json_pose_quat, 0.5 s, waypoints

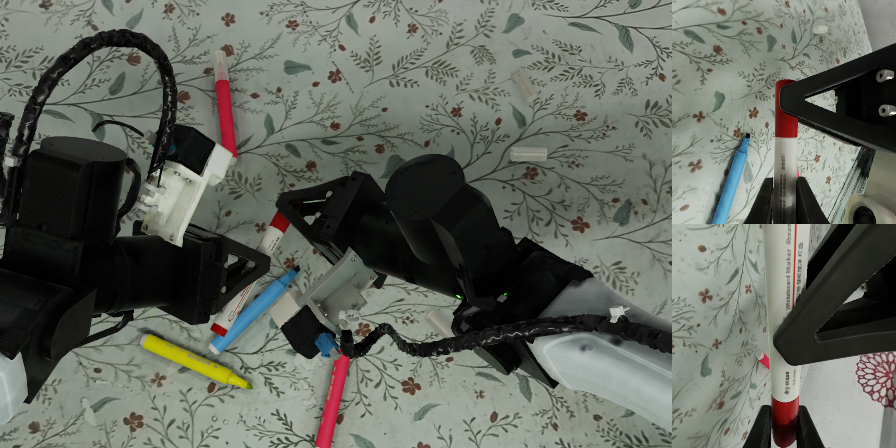R 342 -5 116, 52 70 -49, 31 38 87, 15. L 300 45 119, 9 -73 -67, -48 -62 62, 15. Camera 154 -6 750, 26 -5 -97, -17 -99 0
{"right": {"position": [0.342, -0.005, 0.116], "rotation": [0.151, 0.277, 0.817, 0.482], "gripper": 0.015}, "left": {"position": [0.300, 0.045, 0.119], "rotation": [0.380, 0.891, -0.209, 0.139], "gripper": 0.015}}

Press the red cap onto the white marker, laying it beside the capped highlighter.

{"right": {"position": [0.335, -0.021, 0.126], "rotation": [0.157, 0.290, 0.816, 0.474], "gripper": 0.036}, "left": {"position": [0.308, 0.046, 0.119], "rotation": [0.369, 0.895, -0.202, 0.150], "gripper": 0.000}}
